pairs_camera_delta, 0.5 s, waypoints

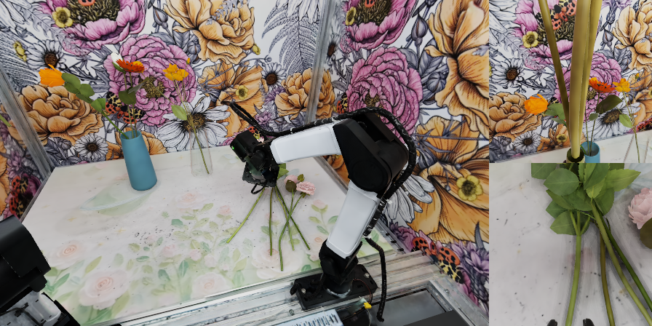R 58 51 843, 10 24 97, 96 22 -16, 17. L -460 -200 383, 0 -56 83, 100 -1 -1, 4. Camera 633, 0 -82 -57

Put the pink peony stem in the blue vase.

R: position x=+119 y=+36 z=-19 rotation rx=-24.4 ry=+11.1 rz=+12.5 grip=-1 | L: grip=-4
